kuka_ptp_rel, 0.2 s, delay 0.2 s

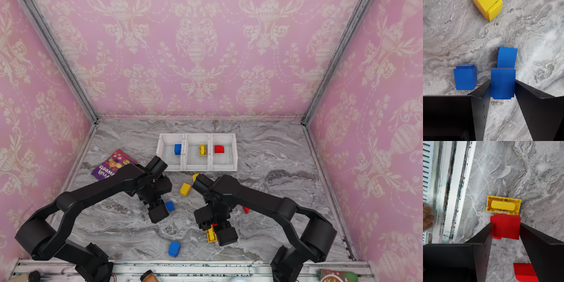R joints 52 90 60 -60 -9 -57, 142 -87 76, -13 8 -99, 94 31 -9, 33. L joints -33 88 55 -50 3 26, 227 144 64, 7 -11 -99, -86 -51 0, 27. Camera -121 -64 880, 63 0 -78, 1 -100 0

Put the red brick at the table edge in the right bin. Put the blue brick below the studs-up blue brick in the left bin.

R: PTP_REL {A1 -5.66, A2 5.26, A3 7.71, A4 1.12, A5 1.75, A6 -2.36}
R: GRIP(0.0)
L: PTP_REL {A1 2.52, A2 8.90, A3 12.49, A4 -4.65, A5 0.80, A6 8.37}
L: GRIP(0.0)
